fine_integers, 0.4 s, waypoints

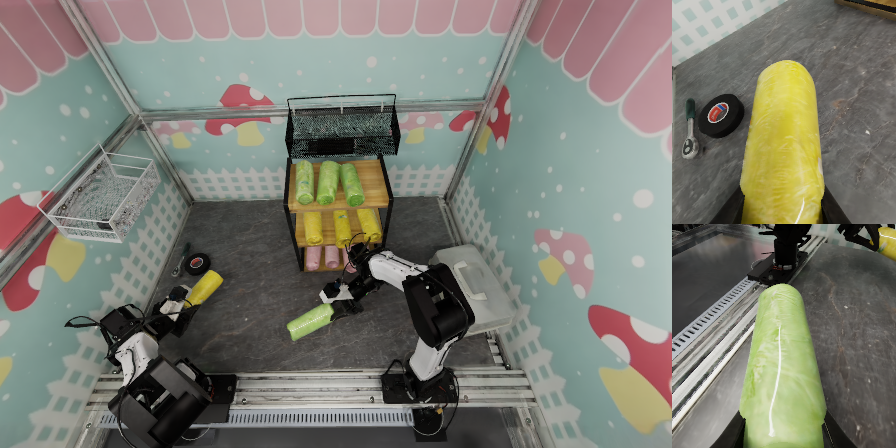R 176 -57 112, -42 76 -49, 88 47 -1, 40. L 217 368 92, 83 -24 -51, -43 -86 -29, 41. Camera -143 -94 893, 64 1 -77, 0 -100 -2
17564,-5655,11210,-11086,-18430,-6318,4010,21663,36840,9244,-25736,8331,-15389,4119

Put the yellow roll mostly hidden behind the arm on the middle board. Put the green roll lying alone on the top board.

18998,-10208,22892,-15433,-15771,-8910,0,18380,27242,15069,-28544,7305,-12095,0
